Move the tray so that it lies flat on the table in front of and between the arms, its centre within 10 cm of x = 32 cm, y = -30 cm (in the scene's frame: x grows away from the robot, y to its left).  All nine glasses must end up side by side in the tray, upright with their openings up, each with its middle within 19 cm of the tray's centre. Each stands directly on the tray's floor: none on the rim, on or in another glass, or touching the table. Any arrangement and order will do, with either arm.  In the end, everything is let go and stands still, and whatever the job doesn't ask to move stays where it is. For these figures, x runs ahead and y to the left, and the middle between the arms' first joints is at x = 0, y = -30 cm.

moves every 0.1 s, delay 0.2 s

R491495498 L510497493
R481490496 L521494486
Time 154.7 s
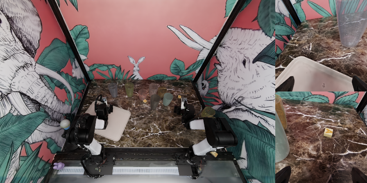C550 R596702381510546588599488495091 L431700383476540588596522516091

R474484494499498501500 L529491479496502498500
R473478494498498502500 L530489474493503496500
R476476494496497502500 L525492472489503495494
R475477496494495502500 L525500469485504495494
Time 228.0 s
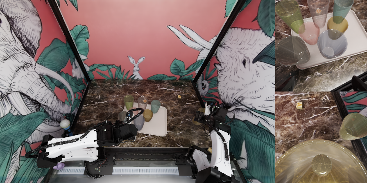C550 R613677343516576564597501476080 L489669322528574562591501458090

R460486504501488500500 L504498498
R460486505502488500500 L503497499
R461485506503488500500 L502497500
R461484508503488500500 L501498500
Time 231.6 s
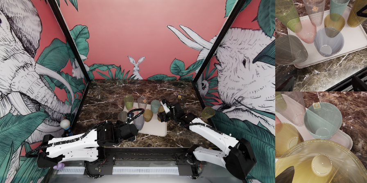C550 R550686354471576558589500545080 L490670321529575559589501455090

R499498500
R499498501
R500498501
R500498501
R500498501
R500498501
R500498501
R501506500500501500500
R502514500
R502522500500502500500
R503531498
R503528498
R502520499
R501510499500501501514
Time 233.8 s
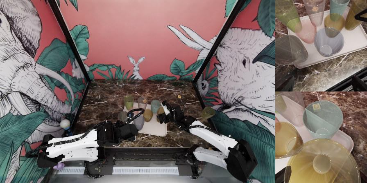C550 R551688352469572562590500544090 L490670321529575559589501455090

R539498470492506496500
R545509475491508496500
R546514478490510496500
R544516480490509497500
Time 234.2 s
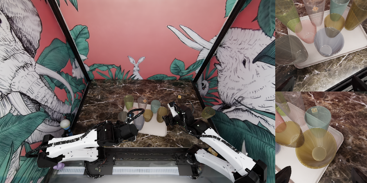C550 R560678345471569566591500540090 L490670321529575559589501455090

R542520481490509497500
R541523484490509498500
R539525486490509498500
R537527490490509499500
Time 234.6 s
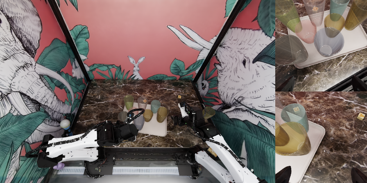C550 R575676343482569570597500525090 L490670321529575559589501455090

R535525493491508500500
R534526495491508501500
R533524497492508502500
R531524499493509502500
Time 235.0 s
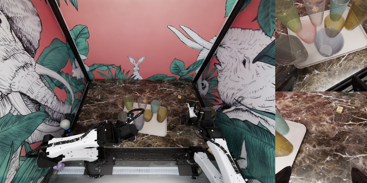C550 R590677343496570571600498508090 L490670321529575559589501455090

R531522501494509503500
R531519502496509503500
R533518502496510503500
R533517502497510503500
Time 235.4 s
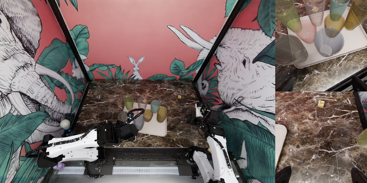C550 R604680344507573568600498492090 L490670321529575559589501455090

R533516503498510503500
R534515504498510503500
R534513505499510503500
R534512505499510503500
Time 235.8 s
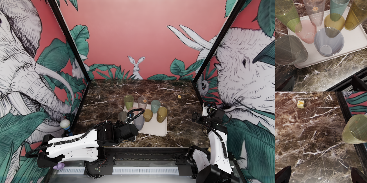C550 R617683345517574565597498476090 L490670321529575559589501455090

R535507506501509502500
R523503506501505502500
R521500507502504501500
R519499507502503501500
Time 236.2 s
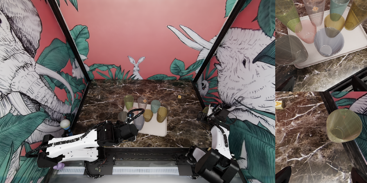C550 R629688346524576560593499463090 L490670321529575559589501455090

R521502505501504502500
R515503504501503502500
R511502504
R509502503
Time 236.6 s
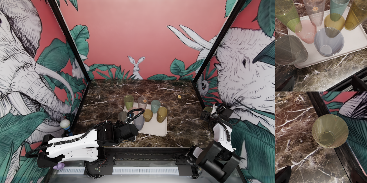C550 R636688347529575559591499458090 L490670321529575559589501455090

R509502502
R507503502500499503500
R505503503500498503500
R505503503500498503500
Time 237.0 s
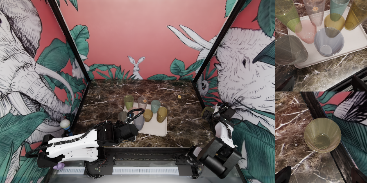C550 R640688348530575559590499456090 L490670321529575559589501455090

R506503502500498503500
R503503501500498503500
R500503501500498503500
R497503501500497503500
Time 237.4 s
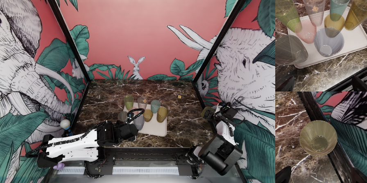C550 R643688348531575559589499455090 L490670321529575559589501455090

R496503501500498503500
R496504501500498503500
R497504500500498503500
R497504500500498503500
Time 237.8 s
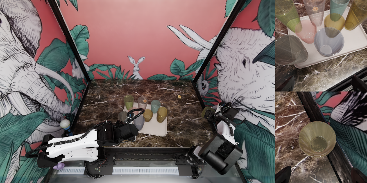C550 R644688349530575559590498456090 L490670321529575559589501455090

R498503500
R498501500
R498501499
hold
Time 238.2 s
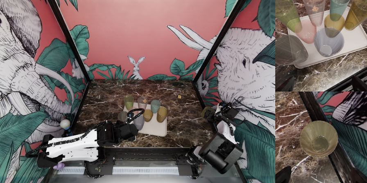C550 R643689349528575560590501457090 L490670321529575559589501455090

R499502498
R499502498
R499501498
R499501499
hold
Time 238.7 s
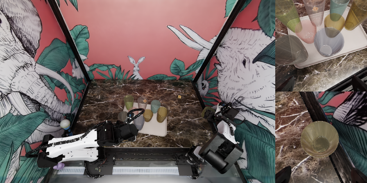C550 R643689349528575560591501458090 L490670321529575559589501455090

hold
hold
R504507508
R507514517
R510521524
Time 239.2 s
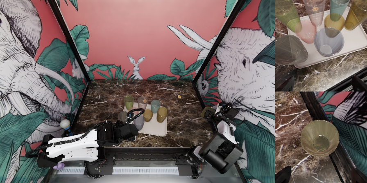C550 R643689349527575560591501458090 L490670321529575559589501455090

R513521528
R515518529503501497500
R517517529504502496500
R517516529504502496500
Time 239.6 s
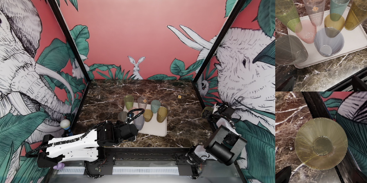C550 R644698354524578558591503459090 L490670321529575559589501455090

R517514528504503496500
R514508524504503496500
R512504519504503496500
R509499513504502496494
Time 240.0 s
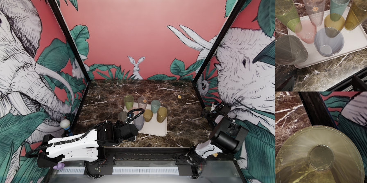C550 R648706360523579557591502459090 L490670321529575559589501455090

R507498509504502497494
R505498506503502498488
R503499505502502498488
R502500504501502499488
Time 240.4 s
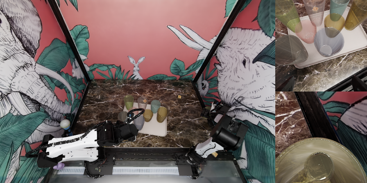C550 R650707363525577559591501459083 L490670321529575559589501455090

R502500504501502499488
R502501504501501499494
R502501503501501499494
R501501502501501500494
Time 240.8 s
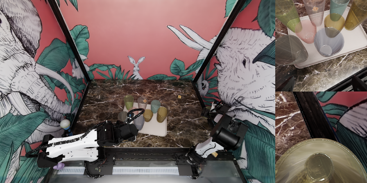C550 R650707364527576559591501458080 L490670321529575559589501455090

R500501501500500500504
R493486498
R487471496
R475462491500497501500
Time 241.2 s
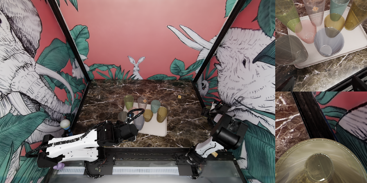C550 R651706365528575560590501457080 L490670321529575559589501455090

R468454489501495500500
R464460485500494500500
R461470483498493501500
R460479481497493502500
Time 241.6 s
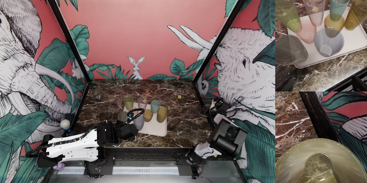C550 R644696364527574562592500460080 L490670321529575559589501455090

R459483479497492502500
R457487477497492502500
R456491475496491502500
R454499474495491503500
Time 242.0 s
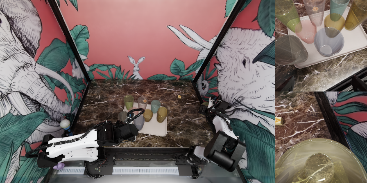C550 R633686361522573565595500468080 L490670321529575559589501455090

R454504472494491503500
R454509472494491503500
R455511472495491502500
R456513472495492502500
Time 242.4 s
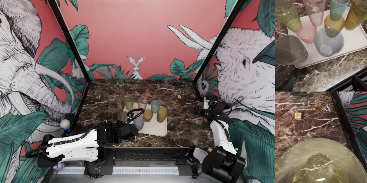C550 R619681357514572567598500479080 L490670321529575559589501455090

R457515473495492502500
R459514474495492501500
R460514475496493501500
R461513476496493501500
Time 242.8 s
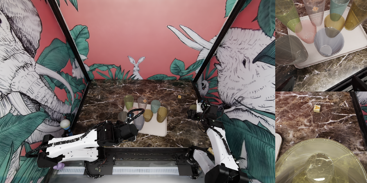C550 R604681351505573568600500492080 L490670321529575559589501455090

R463512476496494500500
R466511476496495500500
R467511475496495499500
R470512474496496499500
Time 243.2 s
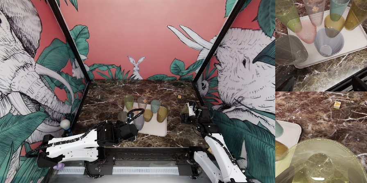C550 R588682346495573568600501506080 L490670321529575559589501455090

R471512474496496499500
R473512475496497498500
R474512476497498498500
R475511477498499497500
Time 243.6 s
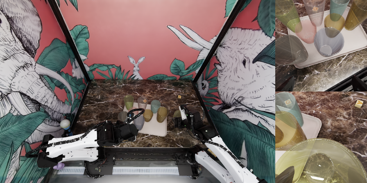C550 R574682339485574566598502520080 L490670321529575559589501455090

R476509480499499497500
R477510484499500497500
R476508487500500497500
R473506492502500499500
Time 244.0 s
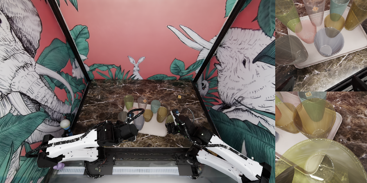C550 R560684331477575562595502532080 L490670321529575559589501455090

R469503497503499500500
R466500506505499502500
R464499513505499503500
R475496513505500504500
